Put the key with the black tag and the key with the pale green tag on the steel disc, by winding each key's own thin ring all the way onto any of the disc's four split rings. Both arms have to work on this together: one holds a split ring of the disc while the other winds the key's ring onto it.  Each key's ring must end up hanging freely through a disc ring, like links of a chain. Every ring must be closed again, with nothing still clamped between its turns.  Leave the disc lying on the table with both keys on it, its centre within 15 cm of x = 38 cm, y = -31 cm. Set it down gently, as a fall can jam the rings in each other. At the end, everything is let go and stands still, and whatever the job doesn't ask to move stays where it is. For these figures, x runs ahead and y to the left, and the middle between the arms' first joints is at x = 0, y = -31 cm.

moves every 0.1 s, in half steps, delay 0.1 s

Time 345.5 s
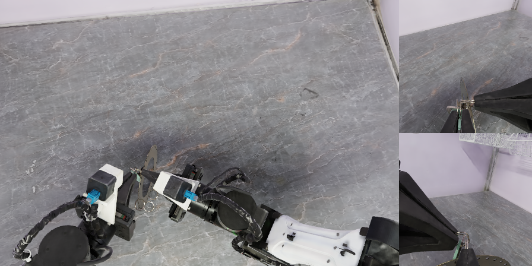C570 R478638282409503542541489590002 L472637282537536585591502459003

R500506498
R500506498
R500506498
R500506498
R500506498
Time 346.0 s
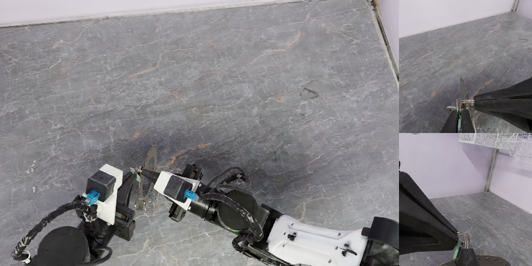C570 R478638282409502541541489591002 L472636282537536586591502459003

R500506498
R500506498
R500506498
R500506498
R500506498
R500506498
R500506498
R500506498
R500506498498498500499 L502498502
R500506498494498499499 L502498504502500498500
R500506498492500501499 L501498506
R500506498492500501499 L503498506504500496500
R500506498490500503499 L503498508504500496500
R500504498490500503499 L503496510506500497500
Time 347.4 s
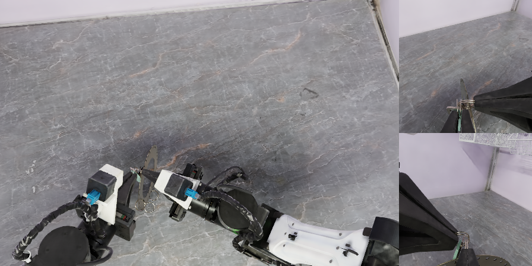C570 R478638282409503541541492591002 L472637282537536586591502459003

R500504498492500503499 L503498508506500497500
R498504496 L501498506506500497500
R498504496 L502498504506500497500
R498504496 L499498506
R499504494 L500498504
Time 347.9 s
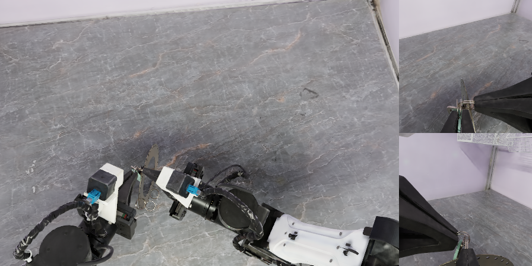C570 R478638283409503542541495591002 L473637283537534586592502460003

R499504494 L502498504
R499504494
R497504494
R497504494
R497504494
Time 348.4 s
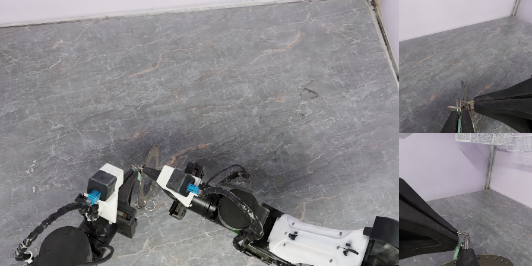C570 R478638283409503542542496591002 L473636283537533587592502460003

R497504494
R497504494
R497504494
R497504494
R497504494
R497504494
R497504494
R497504494
R499504494
R499504494494498501499 L500500502502500498500
R498504496490498503499 L502500504504500496500
R496504496483496504499 L501498506508500497500
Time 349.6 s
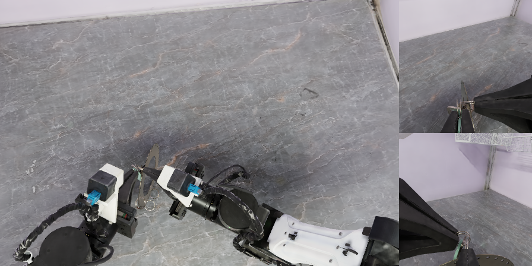C570 R478638283410503543543497590002 L473636283538532587591502460003

R496502496481496506499 L501498506511500495500
R497500494479496508499 L503496508513500495500
R497498494479494510499 L503494508513500495500
R495496491483494508499 L501490508511500495500
R495496491489494505499 L501486506508500497500
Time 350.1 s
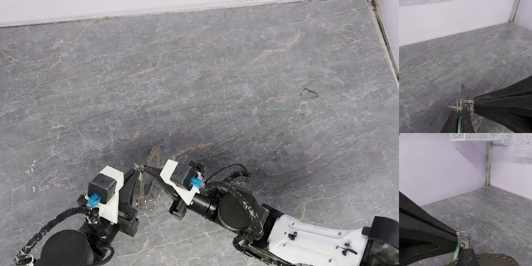C570 R479639284410504544544507589002 L474637284539527588591502459003

R493496489494492503499 L500490504
R493496489496492504499 L500492502
R493496489498492502499 L500492502
R493498489498492502499 L500494502
R495498489500492500499 L500496502
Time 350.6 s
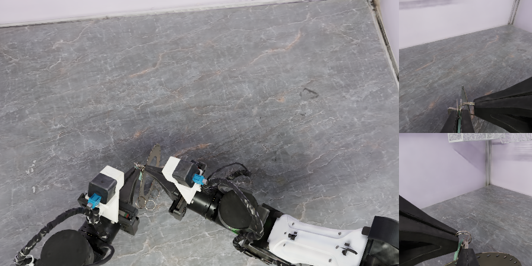C570 R479639284410503544544511589002 L474637285539525589591502459003

R495498489500494500499 L500496502
R495498491500494500499
R495498491500494500499
R495498491500494498499
R495498491502494498499
R495498491502494498499 L496498496
R495500491502494498499 L495498491
R495498491502494498499 L493498485
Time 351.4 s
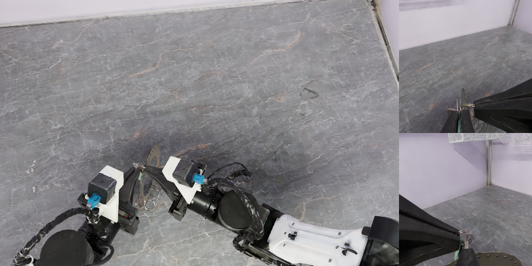C570 R479639284410503544544512589002 L474637285539524589591502459003

R495498493 L492498483
R496500496 L493500487
L495500493
R502502504 L496502498
R502502504 L496502498
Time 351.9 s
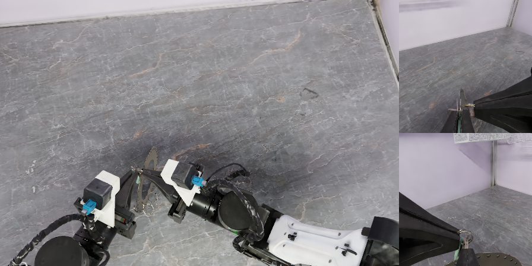C570 R478638282409502541541512591002 L473636283540523589591502459003

R502502504 L496502496498498500514
R502502504 L496500496498498500511
R503496508 L495502491496498502507
R515480536503516508499 L493518487491498505500
R518474544518520506499 L489526485473498509500
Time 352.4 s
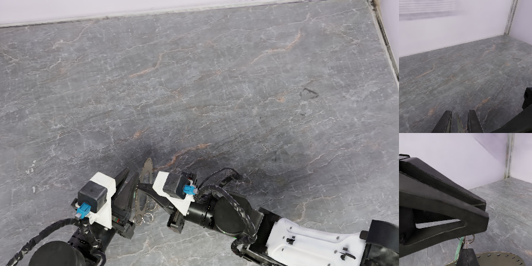C570 R475642276405508531532512594002 L473632283541517590591501458014

R514472540528518501499 L487532487457498512500
R513474533539516496499 L485538486442500514500
R509474527543514494499 L483552484432502517500
R510474525547514493499 L484572480427506523500
R508474523547514493499 L488584479423508529500
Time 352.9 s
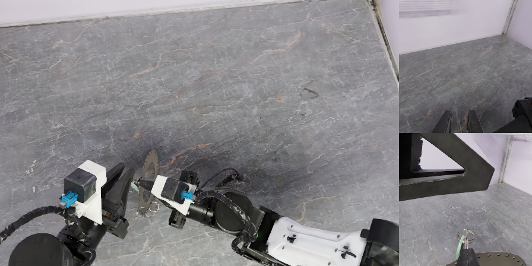C570 R476642278406508534534496594002 L473624283541527587591495458014

R508474523547512493499 L488586475423512531500
R508474523547512493499 L487578471425512531500
R510476525547512493499 L485570466429512529500
R508476523547512493499 L486566462431514529500
R508476523547512493499 L484562460433514532500
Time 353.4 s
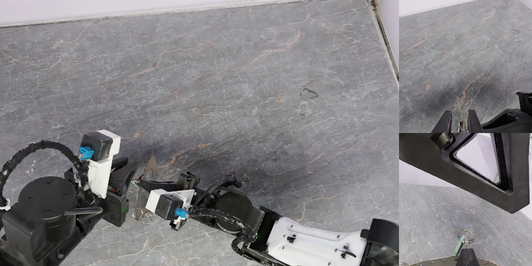C570 R476642278407508535531469590002 L474627286541557571589491456014

R508476521547512493499 L482560460430514533500
R508476523547512493499 L480560456430514535500
R508478521547512493499 L476556453432514536500
R508478521547512493499 L473556449432514536500
R508480521547512493499 L471552447432514536500
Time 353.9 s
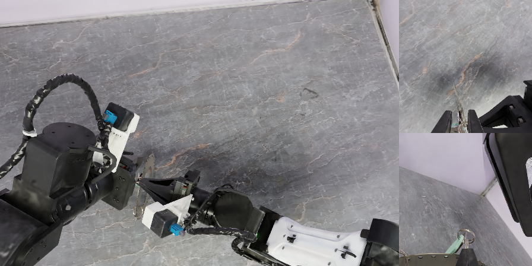C570 R476642279407508536526444579002 L475629289537578550587491451014

R508480521535512495499 L471548445443512531500
R508482521522512500499 L470544441455508524500
R508484521514512503499 L468540439464504519500
R508484521507512507499 L471534445471502513500
R508484521505512507499 L475528451473500511500
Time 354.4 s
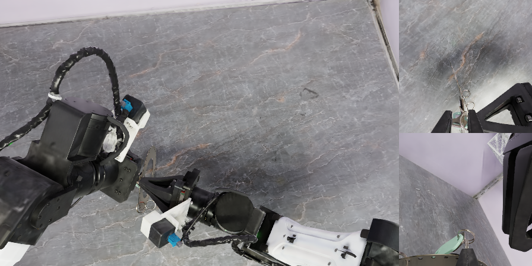C570 R477641279407507536522431569002 L475632288531588536585491448014

R508484519503512508499 L476528455475500512500
R506486517503510506499 L478526460477500512500
R505490513502508504499 L481522466479500510500
R503498508 L485518472483500506500
R502502504 L488512479487500505500
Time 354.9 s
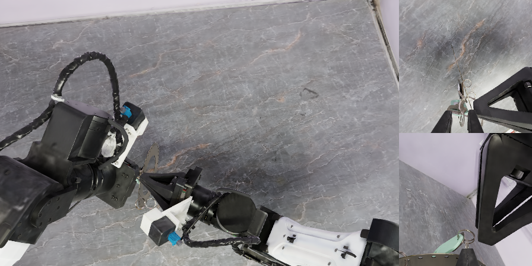C570 R477639281409503541527430566002 L473634284528591529585490449014

L493506485494500503500
L497504492
R498504498
R498504498
R498504498
